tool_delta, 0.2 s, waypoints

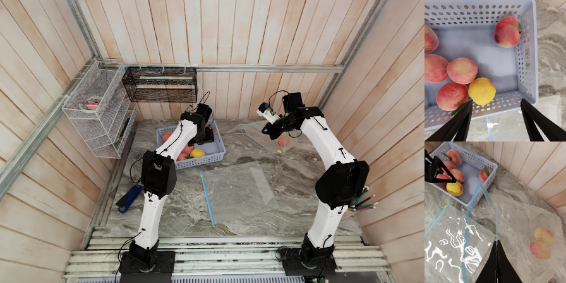R 241 646 591, -43 80 42, 70 0 72, 1. L -46 743 607, 7 93 35, 98 -13 14, 78. Camera 882, 1 77 63, 100 -1 0

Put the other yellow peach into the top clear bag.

R500500500500500500499 L490490486504498495501
